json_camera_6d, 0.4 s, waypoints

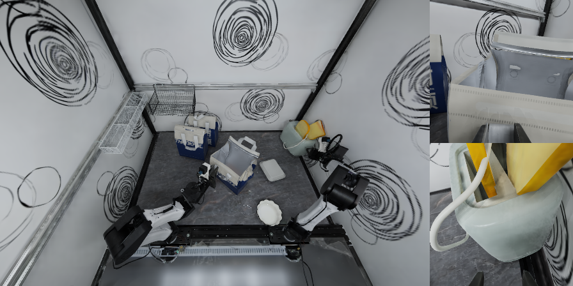R 621 48 936, -2 -33 95, 98 19 9, 33. L 0 131 755, 54 -68 49, 83 34 -43, 22. Camera 901, 0 -64 -77
{"right": {"position": [0.621, 0.048, 0.936], "rotation": [0.212, -0.926, -0.314, 0.977, 0.193, 0.089], "gripper": 0.033}, "left": {"position": [0.000, 0.131, 0.755], "rotation": [-0.129, -0.644, -0.754, 0.834, 0.340, -0.434], "gripper": 0.022}}

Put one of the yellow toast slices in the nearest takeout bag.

{"right": {"position": [0.625, -0.012, 0.898], "rotation": [0.059, -0.854, -0.516, 0.998, 0.033, 0.060], "gripper": 0.032}, "left": {"position": [0.000, 0.131, 0.755], "rotation": [-0.129, -0.644, -0.754, 0.834, 0.341, -0.433], "gripper": 0.012}}
